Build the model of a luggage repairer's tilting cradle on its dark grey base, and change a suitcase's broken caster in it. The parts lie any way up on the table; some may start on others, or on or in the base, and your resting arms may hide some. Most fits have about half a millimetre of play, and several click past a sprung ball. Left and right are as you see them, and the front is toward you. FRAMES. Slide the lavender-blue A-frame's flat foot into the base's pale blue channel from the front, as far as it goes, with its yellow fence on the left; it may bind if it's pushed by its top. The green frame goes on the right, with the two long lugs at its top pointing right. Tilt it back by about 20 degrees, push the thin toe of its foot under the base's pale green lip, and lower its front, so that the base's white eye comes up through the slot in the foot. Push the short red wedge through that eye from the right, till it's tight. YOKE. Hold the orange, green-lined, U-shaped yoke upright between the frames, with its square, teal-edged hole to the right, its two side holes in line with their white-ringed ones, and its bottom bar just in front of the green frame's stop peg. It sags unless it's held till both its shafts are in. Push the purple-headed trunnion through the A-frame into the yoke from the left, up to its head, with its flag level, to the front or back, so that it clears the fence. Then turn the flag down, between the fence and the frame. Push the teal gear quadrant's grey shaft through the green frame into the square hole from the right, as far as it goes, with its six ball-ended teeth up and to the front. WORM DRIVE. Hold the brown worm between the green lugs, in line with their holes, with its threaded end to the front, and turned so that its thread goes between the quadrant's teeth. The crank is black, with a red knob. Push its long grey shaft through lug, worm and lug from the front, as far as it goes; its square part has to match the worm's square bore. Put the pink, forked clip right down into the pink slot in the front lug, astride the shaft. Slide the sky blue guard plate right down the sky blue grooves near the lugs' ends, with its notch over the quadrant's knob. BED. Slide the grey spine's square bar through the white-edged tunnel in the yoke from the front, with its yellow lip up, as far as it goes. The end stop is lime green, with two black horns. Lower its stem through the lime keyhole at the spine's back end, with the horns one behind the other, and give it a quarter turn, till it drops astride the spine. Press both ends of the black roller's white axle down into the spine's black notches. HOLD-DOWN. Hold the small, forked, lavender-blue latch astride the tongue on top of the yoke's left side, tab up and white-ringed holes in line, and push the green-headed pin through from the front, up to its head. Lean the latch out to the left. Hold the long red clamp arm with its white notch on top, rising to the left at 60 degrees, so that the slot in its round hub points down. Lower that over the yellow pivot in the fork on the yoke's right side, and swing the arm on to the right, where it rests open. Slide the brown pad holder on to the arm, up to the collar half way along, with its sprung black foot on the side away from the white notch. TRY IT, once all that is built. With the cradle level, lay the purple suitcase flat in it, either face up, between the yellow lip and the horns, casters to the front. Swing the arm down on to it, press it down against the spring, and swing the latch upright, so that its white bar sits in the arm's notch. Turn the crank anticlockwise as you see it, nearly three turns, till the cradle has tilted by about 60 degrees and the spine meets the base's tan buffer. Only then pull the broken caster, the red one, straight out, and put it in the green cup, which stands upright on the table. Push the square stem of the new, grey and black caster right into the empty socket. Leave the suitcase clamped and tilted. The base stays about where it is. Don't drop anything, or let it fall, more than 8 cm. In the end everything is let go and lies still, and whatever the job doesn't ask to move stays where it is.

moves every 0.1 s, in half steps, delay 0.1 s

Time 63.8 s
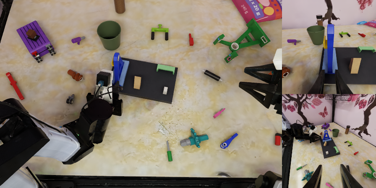C566 R563620312417529548550501587040 L482667331519528594598500480022

hold
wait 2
R505520511502498482500 L497498492497512504500
R511542521502496466500 L494494485493522507500
R519570538503492443500 L488486473491536509500
